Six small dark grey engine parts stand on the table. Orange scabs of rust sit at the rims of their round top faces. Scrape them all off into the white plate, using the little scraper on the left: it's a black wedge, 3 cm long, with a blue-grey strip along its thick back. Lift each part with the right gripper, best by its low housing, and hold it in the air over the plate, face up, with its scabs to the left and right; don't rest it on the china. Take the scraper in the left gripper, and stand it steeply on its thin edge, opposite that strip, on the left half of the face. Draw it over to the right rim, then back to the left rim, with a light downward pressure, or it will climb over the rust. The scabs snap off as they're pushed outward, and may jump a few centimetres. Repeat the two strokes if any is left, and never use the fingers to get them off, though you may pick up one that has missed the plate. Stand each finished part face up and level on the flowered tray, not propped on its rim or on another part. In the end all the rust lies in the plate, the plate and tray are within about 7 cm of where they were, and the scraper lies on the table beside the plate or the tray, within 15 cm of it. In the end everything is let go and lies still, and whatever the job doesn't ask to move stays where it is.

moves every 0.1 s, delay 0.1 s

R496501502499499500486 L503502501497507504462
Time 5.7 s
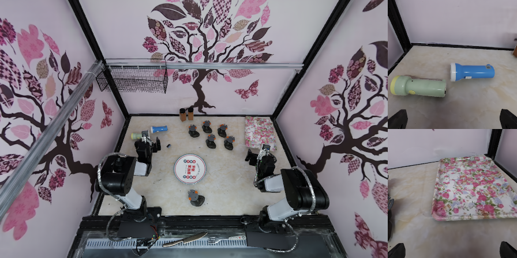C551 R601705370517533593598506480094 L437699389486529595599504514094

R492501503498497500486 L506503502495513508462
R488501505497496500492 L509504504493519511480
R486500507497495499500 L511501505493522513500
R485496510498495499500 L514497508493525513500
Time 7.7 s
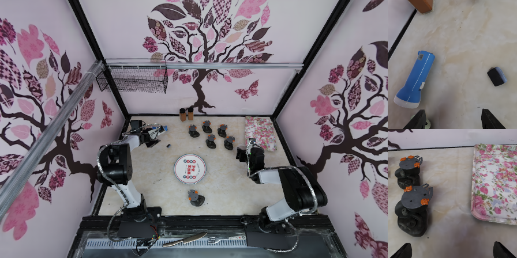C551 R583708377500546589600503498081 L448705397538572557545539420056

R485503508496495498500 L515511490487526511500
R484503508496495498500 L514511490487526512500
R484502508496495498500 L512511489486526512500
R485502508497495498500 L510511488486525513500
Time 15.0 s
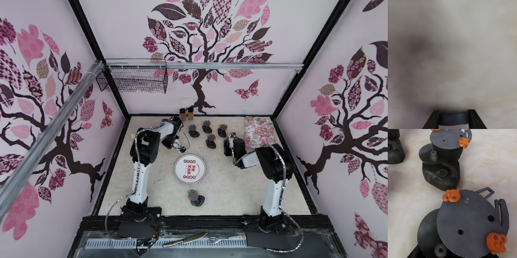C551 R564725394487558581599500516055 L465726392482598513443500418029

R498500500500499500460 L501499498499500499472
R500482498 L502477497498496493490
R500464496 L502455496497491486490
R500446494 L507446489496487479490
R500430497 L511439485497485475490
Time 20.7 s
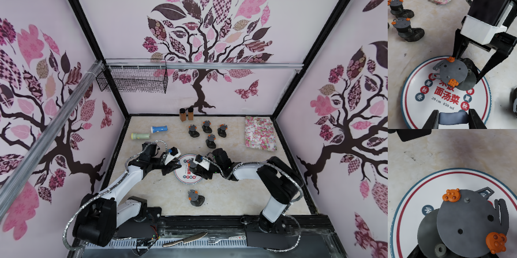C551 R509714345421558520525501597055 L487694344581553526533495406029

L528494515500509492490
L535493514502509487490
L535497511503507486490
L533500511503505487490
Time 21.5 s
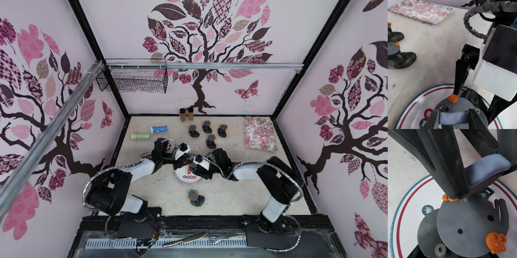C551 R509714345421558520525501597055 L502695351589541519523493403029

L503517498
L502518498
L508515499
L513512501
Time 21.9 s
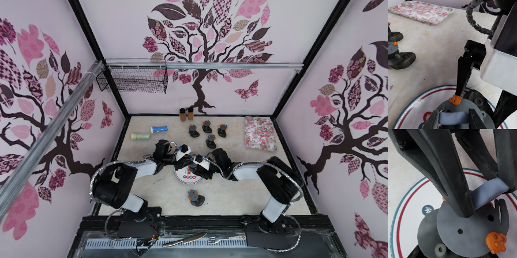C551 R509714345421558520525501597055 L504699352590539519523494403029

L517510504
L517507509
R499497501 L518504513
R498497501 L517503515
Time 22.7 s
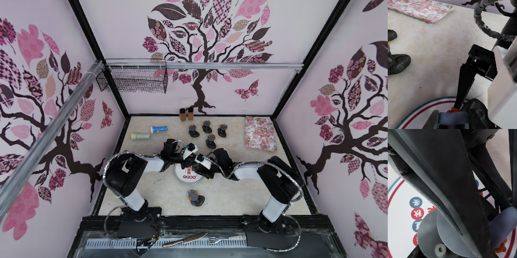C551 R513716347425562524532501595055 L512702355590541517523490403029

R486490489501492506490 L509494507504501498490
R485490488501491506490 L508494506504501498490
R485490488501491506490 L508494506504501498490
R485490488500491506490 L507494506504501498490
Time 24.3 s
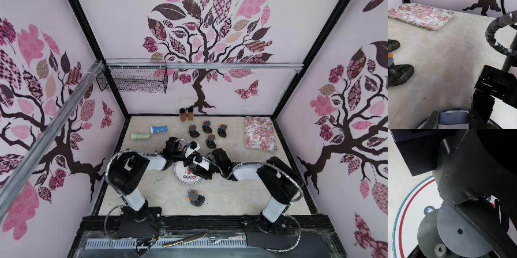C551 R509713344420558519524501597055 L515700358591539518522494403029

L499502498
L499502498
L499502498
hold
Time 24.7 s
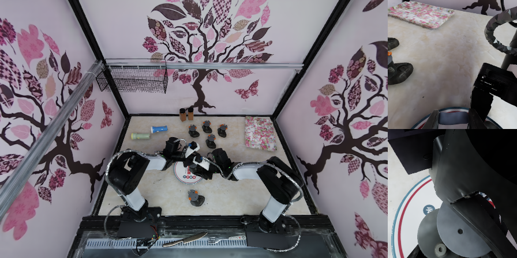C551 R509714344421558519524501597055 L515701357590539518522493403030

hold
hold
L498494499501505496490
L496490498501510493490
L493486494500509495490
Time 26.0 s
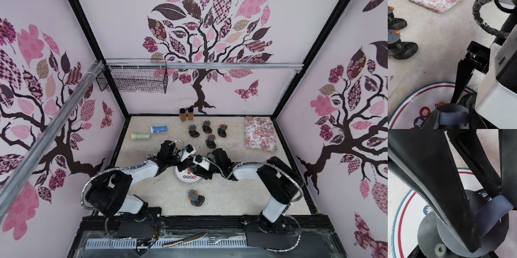C551 R509714344421558519524502597055 L506699351583550525533493406029

L482505496496492510490
R499497501 L476506491496491510490
R499496501 L473508486495489512490
R499496501 L471511483494487513490
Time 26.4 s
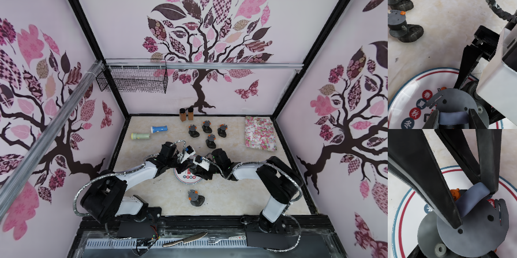C551 R509714344421559518524503597055 L502701349574561530543493410030

R500497502 L469515481492485514490
R504501504501503499490 L466522479489484516490
R506503507501504498490 L462527477487483518490
R509505510501506497490 L463519483491493510490
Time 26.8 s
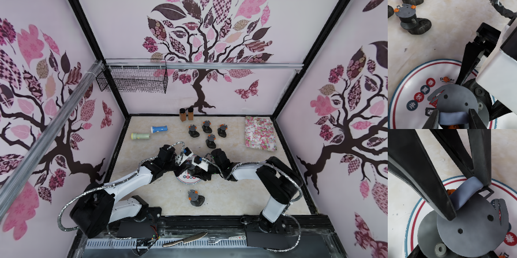C551 R506712341417555513517504598055 L499698345568563537551496414029

R511506512501507496490 L463511489495503503490
R514508514501509495490 L465505493498512497490
R510507507500505496490 L482489494504522489490
R503505496 L499477494509526485490
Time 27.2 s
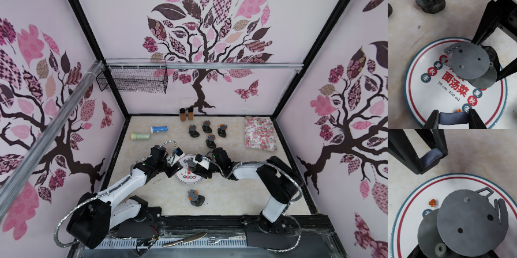C551 R509712346420556520524501597055 L486701345564567537555493417030

R500504492 L505476494510525485490
R499502492 L509478494509520489490
R498501493 L510480496508514492490
R499501494 L508482498507509494490
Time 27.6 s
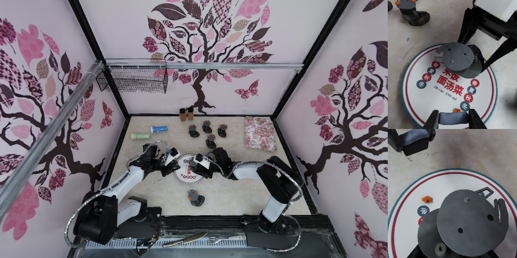C551 R510713346421558521526501597055 L485699344577558527539491408030

R499500495 L506485500505506496490
R500500496 L505487502504504497490
R499499497 L504488502504503497490
R499498499 L503490502503502498490
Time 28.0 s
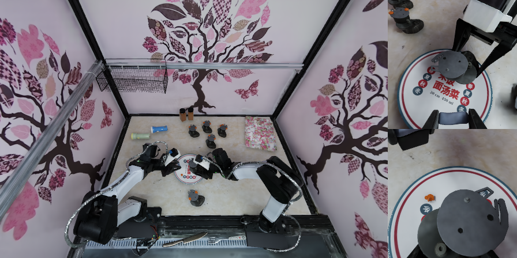C551 R510714345421558520525501597055 L486697343580555525534493406030

R499497499 L501494501
R499497499 L500495502
R499497500 L500497501
R499498500
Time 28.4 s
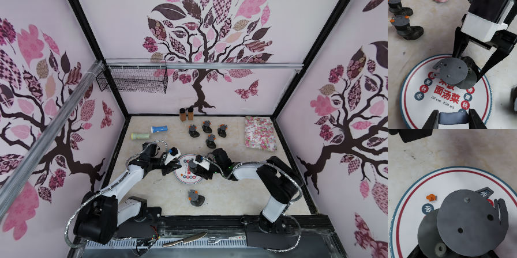C551 R509714344421558519525502597055 L487695344581553525533494406030

hold
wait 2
R519488503500508500490
R539477505501516500490
R558478522501524500490
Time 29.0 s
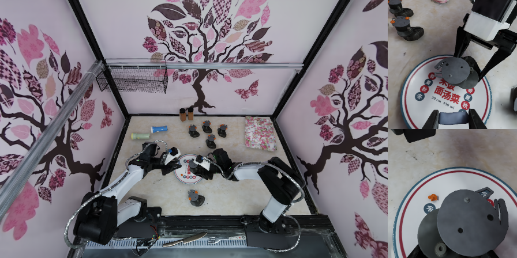C551 R511712343421557520525502597055 L487694344581553525533494406030

R568487543500530499490
R572502557498532498490
R574512556495532496490
R573512553495531497490
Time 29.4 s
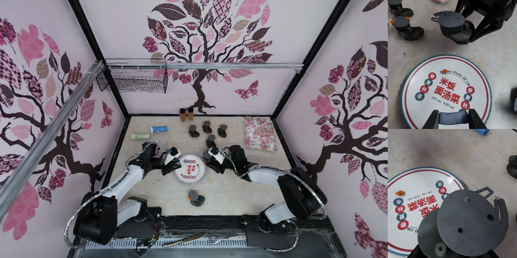C551 R531705355428554543550499586055 L487694344581553525533494406030

R572509553497530498490
R571506556498530498490
R571504560498530499490
R571500564500530499490
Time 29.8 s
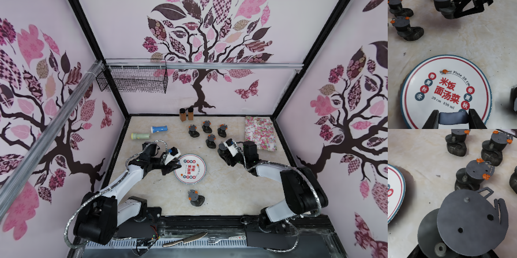C551 R553707369444557560574501568055 L487694344581553525533494406030

R572498565501531499490
R574499563500531499490
R575499562501532499490
R577499562501532499490
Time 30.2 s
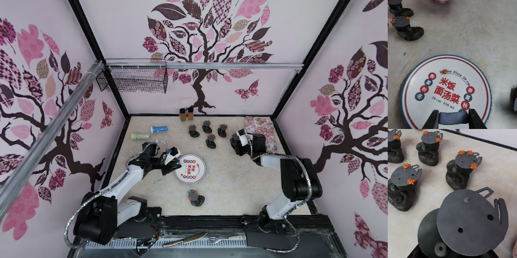C551 R574706387463558573590501544055 L487694344581553525533494406030

R578500561500533499490
R580501560500533499490
R581502559500534499490
R582504556499534499490
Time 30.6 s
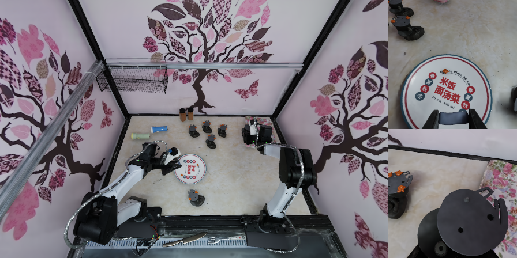C551 R595705406485556581598501517055 L487694344581553525533494406030

R583505554498535499490
R584506552498535499490
R585507551498535499490
R579514545498533499490
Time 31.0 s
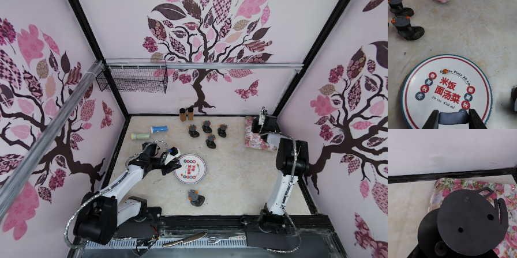C551 R616704425508556583599501489055 L487694344581553525533494406030

R573521540497530499490
R556532527496523499490
R541539518496517500490
R529539509496512500490
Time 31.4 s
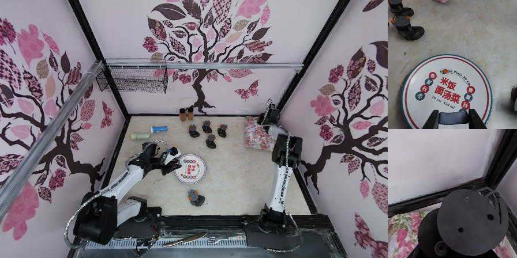C551 R633708440526555579595501468055 L487694344581553525533494406030

R523533507497510499490
R520521506499509498490
R519510506501508497490
R519502505502508497490
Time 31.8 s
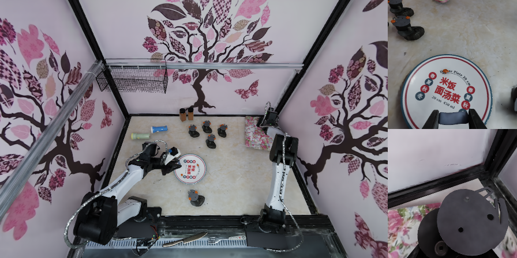C551 R636718441528560575594501465055 L487694344581553525533494406030

R519500504502507497490
R518501502502507497490
R517503501501507497490
R516505501501507497490
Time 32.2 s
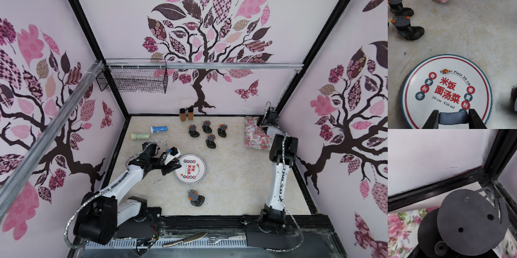C551 R636717442528559576594501465055 L487694344581553525533494406030

R517505501501507497490
R514504501501506498490
R511501501501505498490
R508497501502503499490
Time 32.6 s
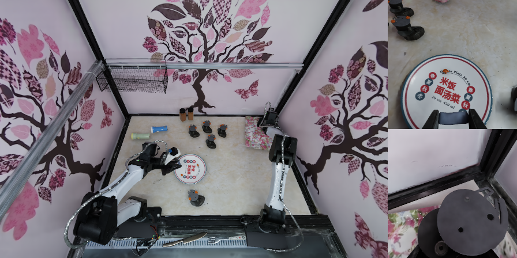C551 R638720442531559574592499461055 L487694344581553525533494406030

R505494502502502499490
R502494502
R500495502
R498497502
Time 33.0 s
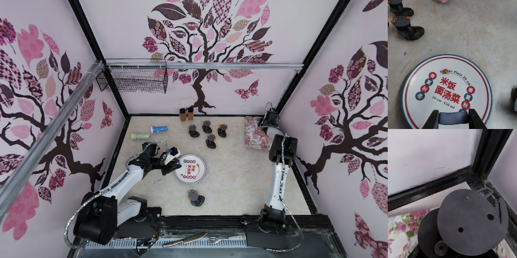C551 R640719442534558574591499459055 L487694344581553525533494406030

R498499501
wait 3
R500503500
R500506500
R500507500
R500511501
R500514500
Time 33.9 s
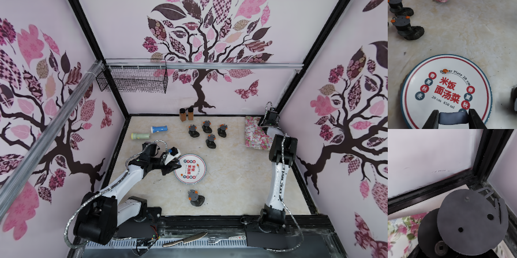C551 R641718443535557575591499459055 L487694344581553525533494406030

R500515500
R500515499
R500513500
R501511500
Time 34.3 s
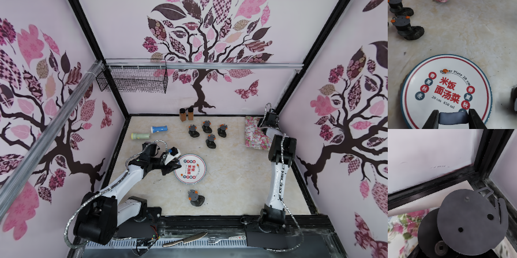C551 R641721443534557574591499459055 L487694344581553525533494406030

R501512500
R501513499
R500512499
R500513499
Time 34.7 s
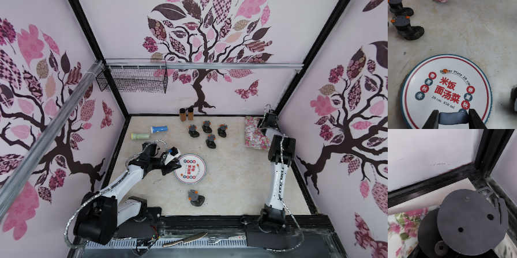C551 R641724443535557574591499459055 L487694344581553525533494406030

R500514499
R500515498
R500515497
R499515496
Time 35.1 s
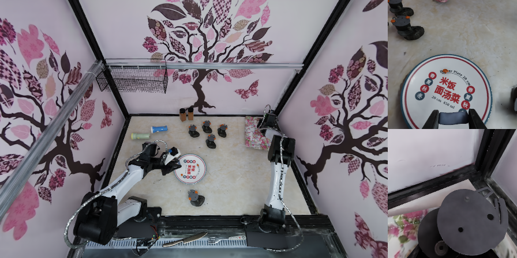C551 R641724444535556576591499459055 L487694344581553525533494406030

R499515496
R499515495497499501490
R499515495497499501490
R499515495497499501490
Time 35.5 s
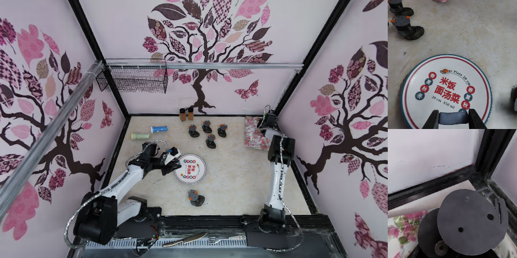C551 R641724444535555576591499459055 L487694344581553525533494406030

R499515495497499501490
R499515495497499501490
R498514494496499501490
R498514494496500501490
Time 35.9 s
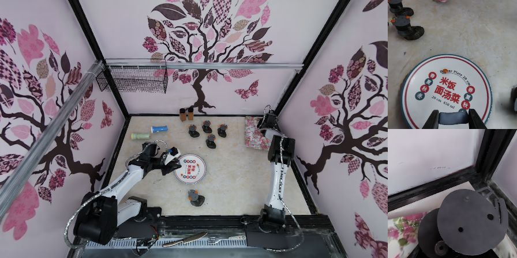C551 R641724445535554577591500459055 L487694344581553525533494406030

R498514494496500501490
R498514494495500501490
R500500500500500500490
hold
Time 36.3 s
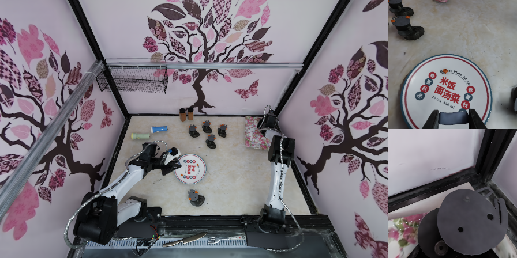C551 R641724445535553577591500459055 L487694344581553525533494406030

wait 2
R500500500500500500514
R500500500500500500513
R500500500500500500512
hold
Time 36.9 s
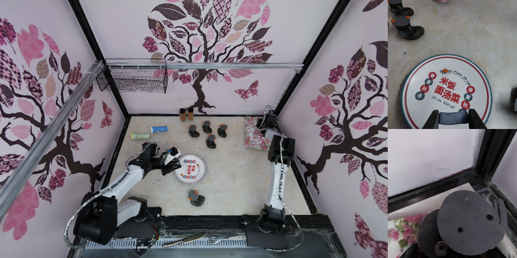C551 R641724445535553577591500459066 L487694344581553525533494406030

hold
hold
R497492494
R495483488
R491468481
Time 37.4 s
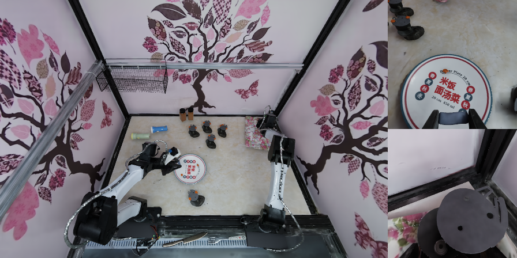C551 R641725444535553577591500459066 L487694344581553525533494406030

R488450477
R478437472502498499500
R470426470504495499500
R450440469504489499500
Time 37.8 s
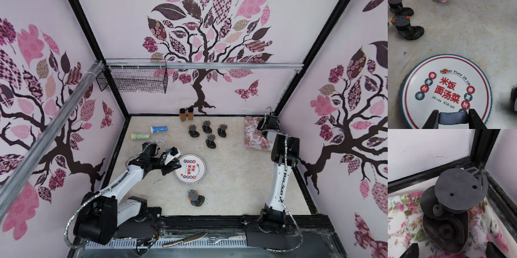C551 R638719434534558574591499459066 L487694344581553525533494406030

R431457472504482499500
R419477472503478499500
R416487471502476499500
R418485472504476499500
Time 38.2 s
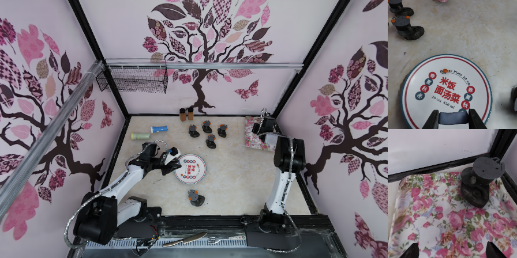C551 R619712421522559578596499473066 L487694344581553525533494406030

R421477474506476499500
R421472475508476500500
R420473475508476500500
R420477473507476500500
